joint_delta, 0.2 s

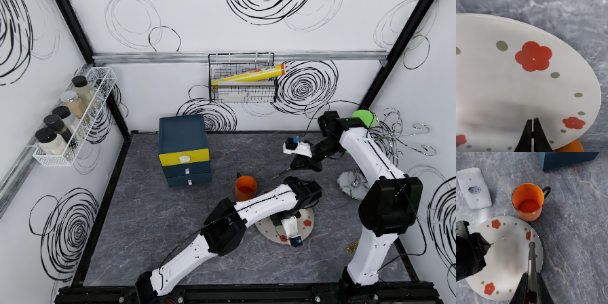R joints 4 111 105 -77 -36 -79, 381 -175 208, 5 59 -81, 100 -9 0, 9. L joints -63 150 140 -81 -9 100, 255 -125 45, 13 8 -99, -30 95 4, 5. Camera -119 74 886, 64 -1 -77, -1 -100 1

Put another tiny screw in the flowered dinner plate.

R500500500500500500491 L501494462544501500495
